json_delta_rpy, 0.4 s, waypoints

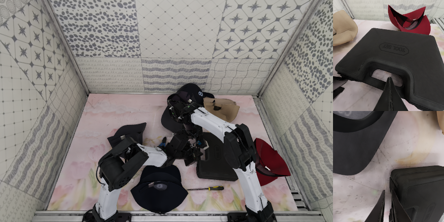R 380 -91 58, 11 -26 -96, -7 -96 25, 14. L 281 -111 57, 20 -83 -51, -98 -21 -4, 0. Camera -109 69 884, 63 -1 -78, 0 -100 1

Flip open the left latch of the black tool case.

{"right": {"position": {"x": 2.1, "y": -2.2, "z": 14.0}, "rotation": {"roll": 1.8, "pitch": -1.0, "yaw": -0.3}, "grip": 0.15}, "left": {"position": {"x": -6.2, "y": 5.9, "z": -28.1}, "rotation": {"roll": 3.8, "pitch": 3.0, "yaw": 1.1}}}
